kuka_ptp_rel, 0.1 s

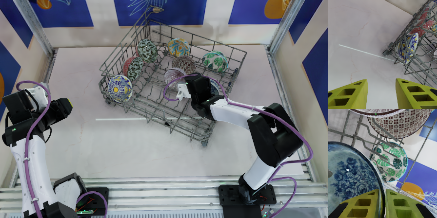R joints 32 95 53 6 40 -81, 425 -172 151, 86 -22 -45, 49 16 85, 5. L joints 26 50 49 -44 29 -5, 266 343 235, 77 -17 -62, 14 -90 42, 29. Camera -179 -4 938, 52 0 -86, -2 -100 -1

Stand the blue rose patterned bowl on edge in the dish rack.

R: GRIP(0.0)
L: GRIP(28.9)
